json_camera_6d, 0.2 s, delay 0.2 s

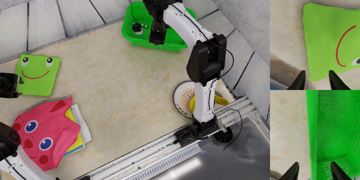R 107 -250 827, 6 14 99, 18 -98 12, 55. L -527 -9 793, 2 12 99, 9 -99 11, 42. Camera 809, 0 -38 -93
{"right": {"position": [0.107, -0.250, 0.827], "rotation": [-0.982, -0.168, 0.082, 0.177, -0.976, 0.124], "gripper": 0.055}, "left": {"position": [-0.527, -0.009, 0.793], "rotation": [-0.996, -0.084, 0.035, 0.087, -0.990, 0.113], "gripper": 0.042}}

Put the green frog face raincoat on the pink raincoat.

{"right": {"position": [0.107, -0.250, 0.827], "rotation": [-0.982, -0.168, 0.082, 0.177, -0.976, 0.125], "gripper": 0.055}, "left": {"position": [-0.525, -0.002, 0.816], "rotation": [-0.996, -0.078, 0.046, 0.084, -0.987, 0.137], "gripper": 0.042}}
